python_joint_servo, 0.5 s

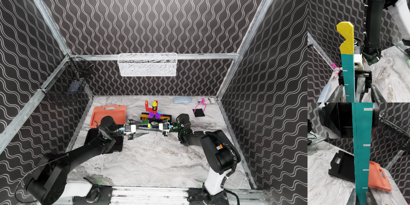R joints 23 104 45 60 -68 -27, 309 -9 204, -1 100 1, 89 1 46, 13. L joints -26 80 38 46 62 23, 257 19 278, 5 -100 2, -89 -6 -45, 41. Camera -82 -44 870, 66 4 -75, 3 -100 -3
right.servo_j([0.397, 1.818, 0.786, 1.049, -1.188, -0.473])
right.gripper.move(0.013)
left.servo_j([-0.451, 1.404, 0.670, 0.805, 1.076, 0.405])
left.gripper.move(0.041)

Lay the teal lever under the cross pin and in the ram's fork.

right.gripper.move(0.000)
left.servo_j([-0.480, 1.440, 0.715, 0.809, 1.031, 0.416])
left.gripper.move(0.042)
